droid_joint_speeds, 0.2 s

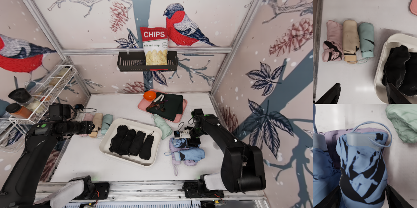R joints 4 85 56 -61 -16 -87, 242 -244 85, -1 27 -96, 100 1 -1, 65. L joints 9 64 64 -58 6 8, 278 333 212, 52 0 -85, 0 -100 0, 68. Camera -53 -56 797, 64 0 -77, -1 -100 -1

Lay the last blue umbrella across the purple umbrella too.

[0.01, -0.07, 0.83, -0.87, 0.01, -0.01, 0.26, 0.00, 0.00, 0.00, 0.00, 0.00, 0.00, 0.23]
